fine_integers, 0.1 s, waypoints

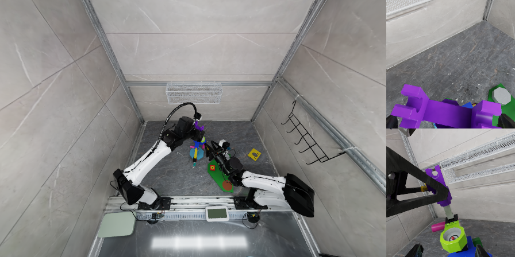R 270 -39 301, 84 52 18, 55 -78 -30, 53. L 346 34 351, 70 -48 -53, -59 -81 -3, 95. Camera -122 65 910, 65 -1 -76, -1 -100 0
26988,-3890,30109,-16656,-2048,-18353,5328,34602,3384,35134,24022,-8038,13483,9477

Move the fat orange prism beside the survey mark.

26867,-4057,29569,-19476,-3645,-17348,5355,32352,4962,37967,23657,-7845,14007,9520
